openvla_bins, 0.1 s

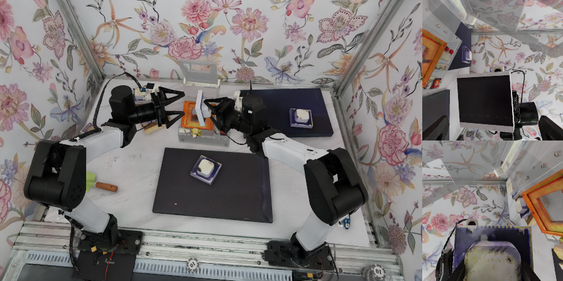R -6 -109 835, -76 -41 50, 17 62 76, 50. L -101 -118 822, 92 -26 28, 9 -56 -82, 93. Camera 865, 1 -55 -83

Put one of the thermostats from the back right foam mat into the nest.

126 128 128 128 125 130 94 130 128 128 127 130 127 254
